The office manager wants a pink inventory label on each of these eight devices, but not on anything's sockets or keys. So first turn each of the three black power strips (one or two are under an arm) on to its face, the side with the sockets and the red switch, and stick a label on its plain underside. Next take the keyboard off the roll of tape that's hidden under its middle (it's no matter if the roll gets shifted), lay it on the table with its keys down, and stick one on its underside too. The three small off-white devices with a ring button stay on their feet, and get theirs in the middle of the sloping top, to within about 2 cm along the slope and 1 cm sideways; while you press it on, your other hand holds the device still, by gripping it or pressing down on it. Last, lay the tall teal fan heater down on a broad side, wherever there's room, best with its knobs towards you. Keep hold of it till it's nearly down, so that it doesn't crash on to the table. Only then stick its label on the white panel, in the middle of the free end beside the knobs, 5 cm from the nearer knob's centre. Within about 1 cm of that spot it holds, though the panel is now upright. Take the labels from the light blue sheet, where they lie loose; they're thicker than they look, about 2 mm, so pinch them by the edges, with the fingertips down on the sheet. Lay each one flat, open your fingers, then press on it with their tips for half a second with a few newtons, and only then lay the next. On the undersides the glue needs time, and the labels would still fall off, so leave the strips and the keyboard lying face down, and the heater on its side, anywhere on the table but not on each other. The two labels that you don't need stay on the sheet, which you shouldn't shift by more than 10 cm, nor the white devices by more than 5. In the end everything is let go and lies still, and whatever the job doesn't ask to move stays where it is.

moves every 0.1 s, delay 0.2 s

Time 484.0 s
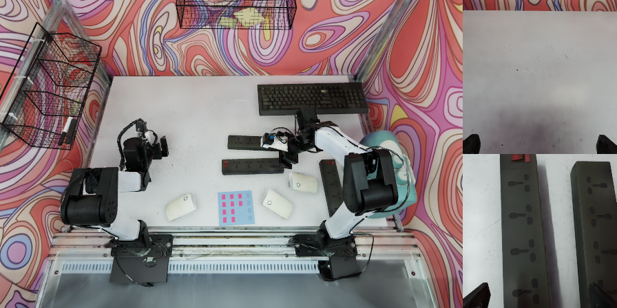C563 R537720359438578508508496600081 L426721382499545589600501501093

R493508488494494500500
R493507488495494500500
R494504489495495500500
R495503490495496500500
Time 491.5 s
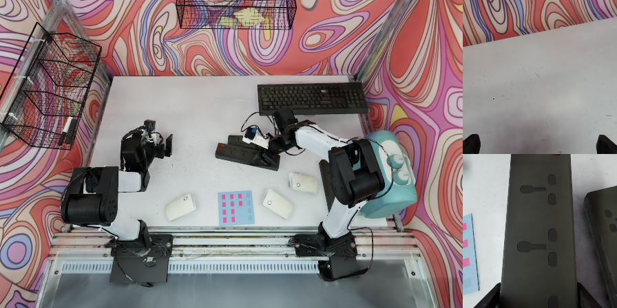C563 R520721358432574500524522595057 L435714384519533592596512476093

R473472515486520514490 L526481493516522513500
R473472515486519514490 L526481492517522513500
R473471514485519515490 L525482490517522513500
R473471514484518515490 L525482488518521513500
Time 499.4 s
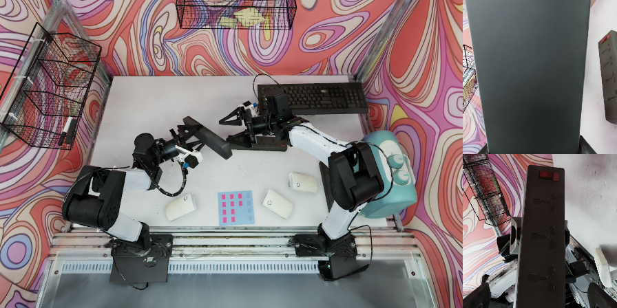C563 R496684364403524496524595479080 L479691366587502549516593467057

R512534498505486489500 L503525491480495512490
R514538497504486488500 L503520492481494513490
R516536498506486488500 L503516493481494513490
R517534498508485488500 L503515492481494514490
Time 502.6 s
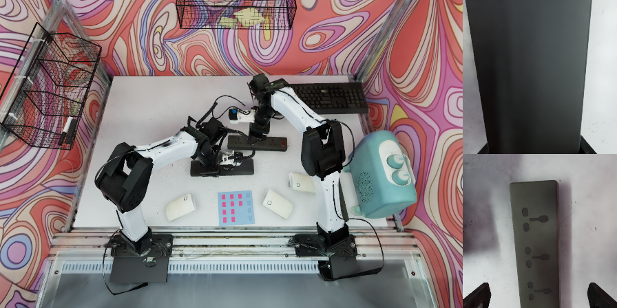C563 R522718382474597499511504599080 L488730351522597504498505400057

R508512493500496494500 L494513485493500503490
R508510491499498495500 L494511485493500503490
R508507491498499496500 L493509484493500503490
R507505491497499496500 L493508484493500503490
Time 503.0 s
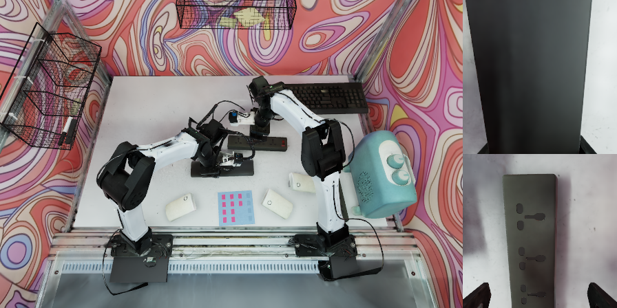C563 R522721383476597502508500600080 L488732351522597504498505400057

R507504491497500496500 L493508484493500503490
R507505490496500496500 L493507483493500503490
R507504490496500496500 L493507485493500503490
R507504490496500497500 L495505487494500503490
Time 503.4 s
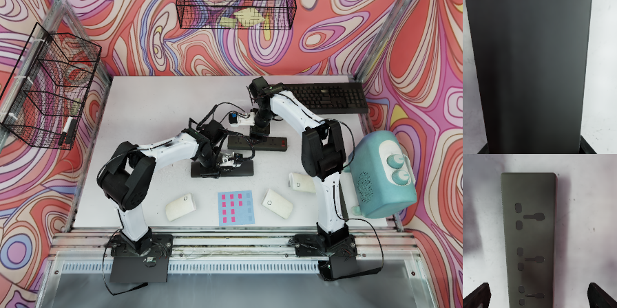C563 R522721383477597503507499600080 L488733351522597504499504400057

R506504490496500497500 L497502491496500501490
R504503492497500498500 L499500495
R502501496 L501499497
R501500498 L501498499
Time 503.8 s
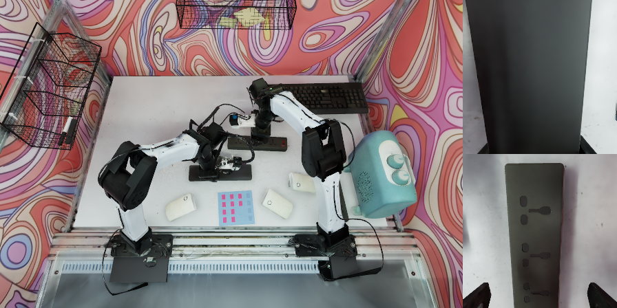C563 R524722382479598501507501600080 L486735348519598499499500400057

L501498500
hold
hold
hold
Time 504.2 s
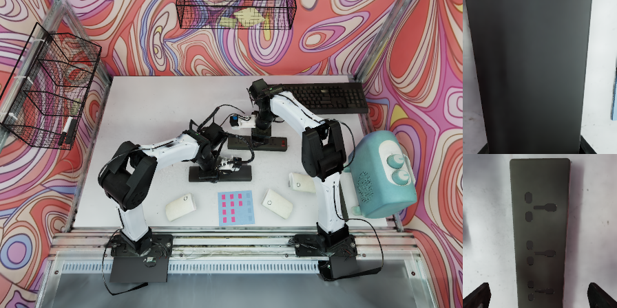C563 R524722381480598500507502600080 L486735347519598498499499400057

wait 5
L501498501
hold
L501499501
hold
hold
R498507501
R496515501
R493525501
R491532503
R490534504
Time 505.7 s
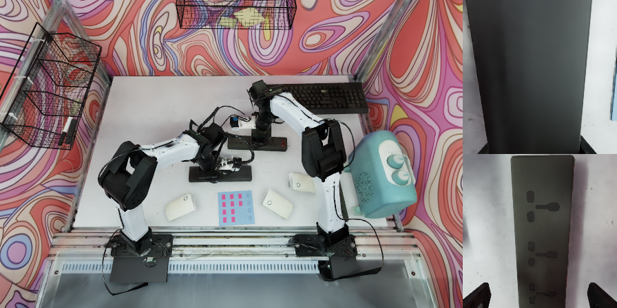C563 R524724380480598499507502600080 L486735347519598498499498400057

R491535505
R493530505
R496525504
R498520503
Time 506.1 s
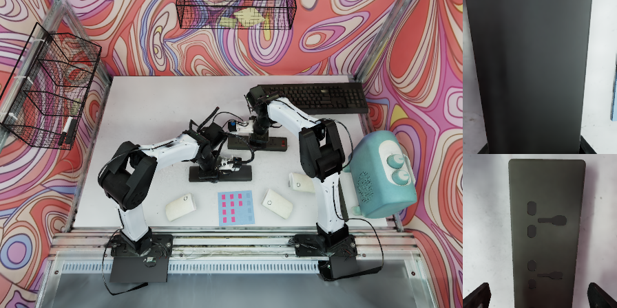C563 R522729380479598501505500600080 L486735347520598499499499400057

R499518502
R499518501497501499500
R500518500497501498500
R500515499497501499500
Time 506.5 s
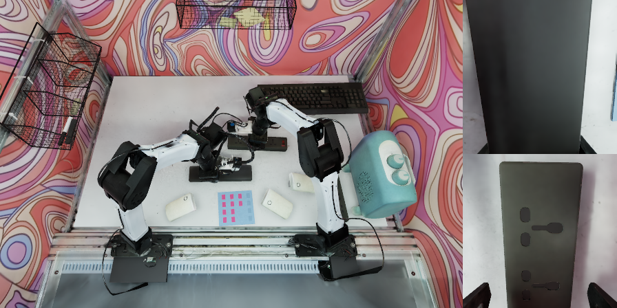C563 R521731381478598502505499600080 L486735347520598499499499400057

R499508500499501499460
R499501501500500500460
R499499501500500500460
R499499501500500500460
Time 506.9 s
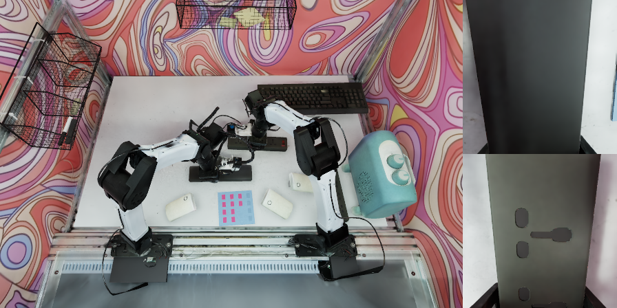C563 R522735381480598500506502600058 L486735347520598499499499400057

R499499501500500500460
R499499501500500500460
R499493501
R500488500
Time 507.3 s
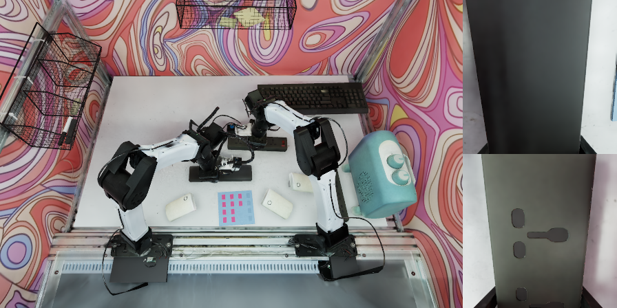C563 R521735381480598500506502600057 L486735347520598499499499400057

R500479500
R500470500
R500471501
R500478501
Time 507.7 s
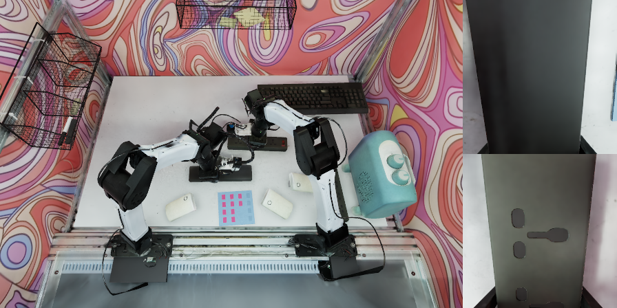C563 R521734381480598499507503600057 L486735347520598499499499400057

R501484498
R501485499
R500485500
R500485501
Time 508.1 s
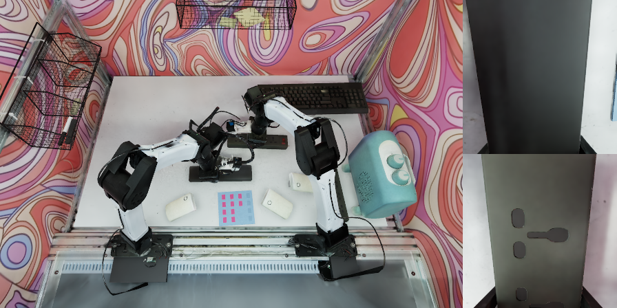C563 R521731381481598498507504600057 L486735347520598499499499400057

R499485502503500501490
R499486503503500502490
R499486503503500502490
R499488503503500502490
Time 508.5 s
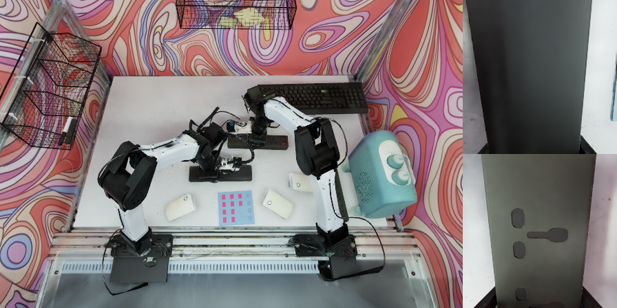C563 R522731380481598497507504600057 L486735347520598499499499400057

R499491502
R500496502
hold
R500502500
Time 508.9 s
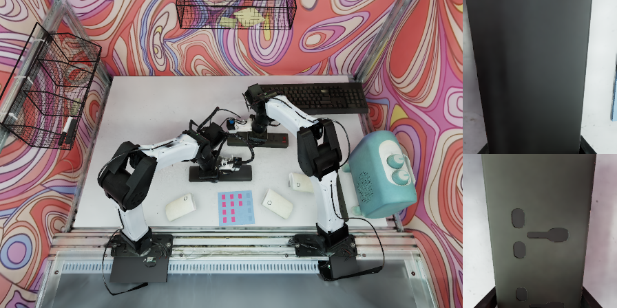C563 R521727381480598500507502600057 L486735347520598499499499400057

R500502500
R500503500
R500503500
R500502500
R500502500
R500502500
R500503500
R500502500
R500502500
R501503500
R501502499
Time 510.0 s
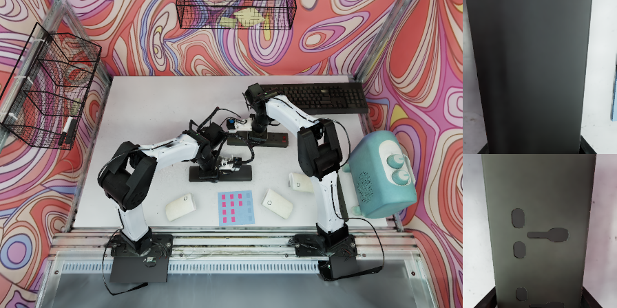C563 R521727381479598500507501600057 L486735347520598499499499400057

R498494498498501500490 L500500500500500500518
R496485496496502501490 L500499500500500500518
R490478494491506503490 L499490500500500500516
R484474491487509505490 L497483499
R481483486483511506490 L494472497496497499500
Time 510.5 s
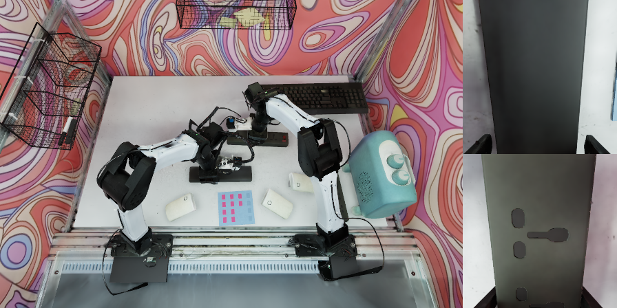C563 R521724381479598500507502600057 L487733347521598500499500400073

R482497479479511505490 L491462496494494497500
R488508476480509503490 L491470494493494498500
R486508476480509503490 L487479492490489495500
R482503478480510504490 L486488488486486493500
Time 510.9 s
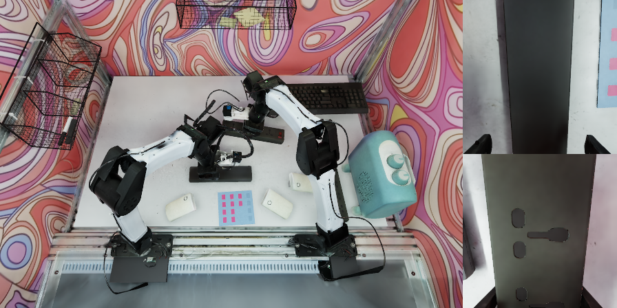C563 R515715382470595495516510598057 L487724348525597501500501400073

R477499480479511506490 L484492487484482490515
R474497480479512507490 L485493485483480488515
R475498477477512507490 L487494484482480487507
R475498476476512507490 L489494485482480486500
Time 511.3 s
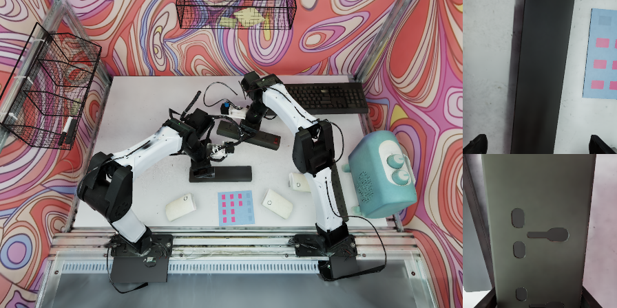C563 R511714379464592486525524594057 L483717348534594498513493401084

R475497477476512508490 L490494486482480485500
R475497477476512508490 L491493486482480485500
R474496477476513508490 L492492487482480484500
R473495478476513508490 L493491489483481484500
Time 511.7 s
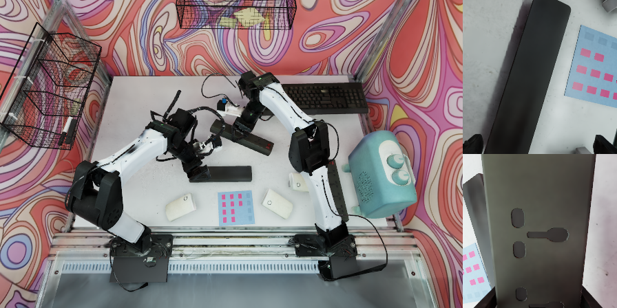C563 R505712375455586477533540586057 L479713345548587494531477408088

R472494479476512509490 L492491490483481484500
R472494480476512509490 L493491491484481483500
R472495481476513509490 L493490491484480483500
R471495481476513510490 L493490491484480483500
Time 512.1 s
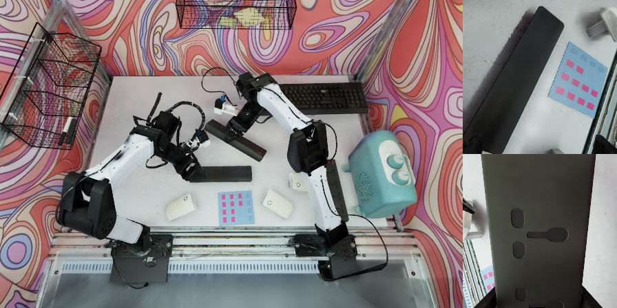C563 R499709372445578471539555574057 L475709342562578494544459420088

R471495481476513510490 L493489492484480483500
R470489482478512511490 L493489493483481483500
R469481484480513512490 L493489493483481482500
R469474485481513514490 L493489493483481482500
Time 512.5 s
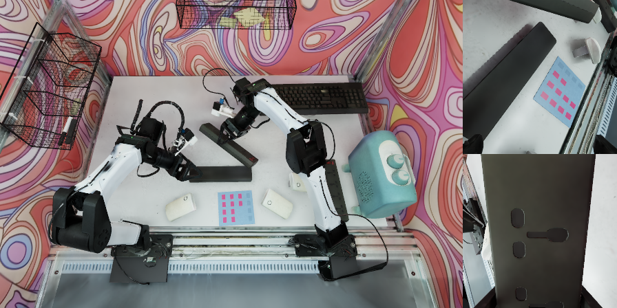C563 R493710368437568464544570556057 L472705340574567500551443436088

R470468486482513514490 L493489493484481482500
R469465487483513515490 L493488494484481482500
R470466489484512515490 L492488495484481482500
R471469489484511515490 L491489496484481482500
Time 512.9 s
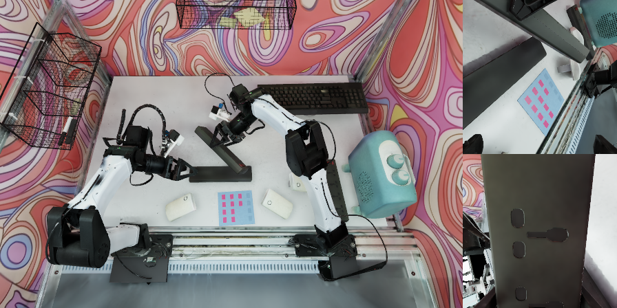C563 R486709364428558463546581536057 L468701338583555509552428455088

R472470491486509515490 L491489496483481482500
R474471492487508515490 L491488496483481481500
R475470493489508514490 L491488496483481481500
R477469493490507514490 L490488497483481481500
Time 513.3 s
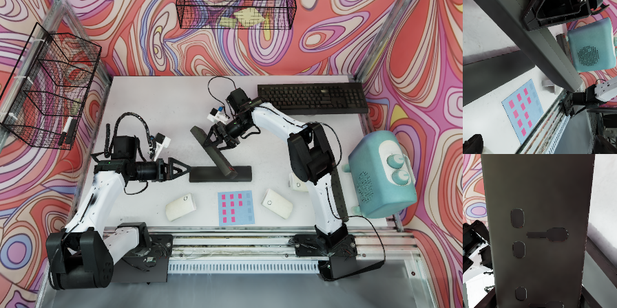C563 R480707361419548466545588517057 L465697336588543521547416475088

R477467494491506514490 L490488498483481481500
R477467494492505514490 L489489498483481481500
R478467494493505514490 L489489498483482481500
R479468494493504514490 L489489498483482481500
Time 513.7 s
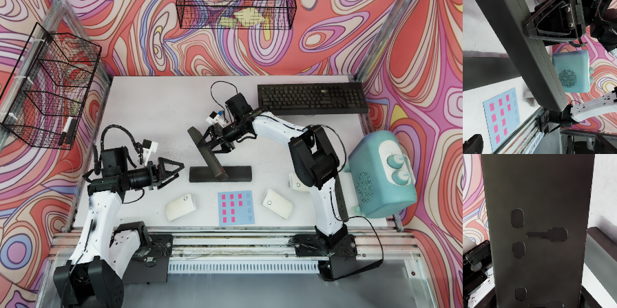C563 R476705359413540470541591502057 L461693334588531535536407494088

R479467493494504514490 L488489499482482481500
R479466494495504514490 L488490499482481481500
R479466493495505514490 L487490500482481480500
R479465494495506514490 L487492500481481480500
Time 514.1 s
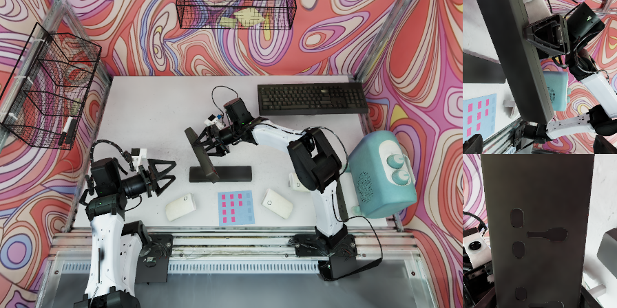C563 R471704357409532474536593488057 L458688332584522550520402509088

R478464494495508515490 L490494504482482481500
R478464496496509514490 L493496507483483483500
R482464499499508513490 L494500511486486487500
R484464502501507513490 L496502515489489491500
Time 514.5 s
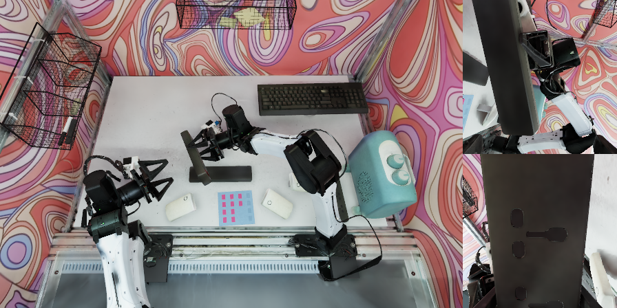C563 R467702354406524477529592474057 L455684331578515561501403522088

R487466503502507512490 L496504517492491495500
R489469502503506511490 L498504517495492497500
R489471500503506510490 L497504518497492499500
R489472499503506510490 L498504519498493499500
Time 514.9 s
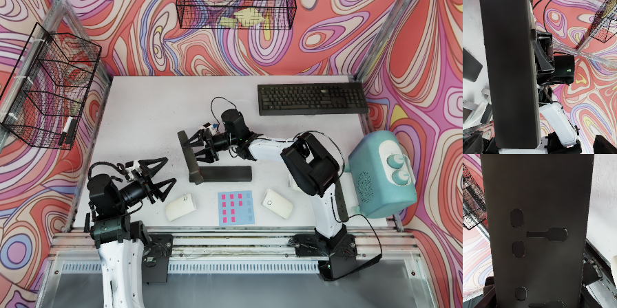C563 R463699353403518481523591466057 L456683332576514564492405531088

R489472499503506510490 L497504519498493500500
R491472501504505510490 L496504517498493500500
R493472502506504510490 L494503515499493500500
R494473503507503509490 L494503512499494500500
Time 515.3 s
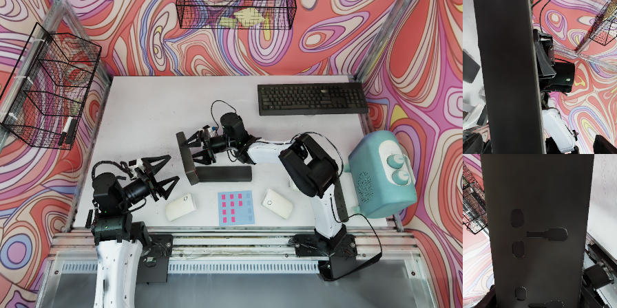C563 R461699352402516484521589460057 L458684334575514564490406533088

R495475502508502509490 L494504511499495500500
R496477502508502508490 L495504510499496501500
R496477501508502508490 L495505509499496501500
R496478501508501508490 L496504507499497501500
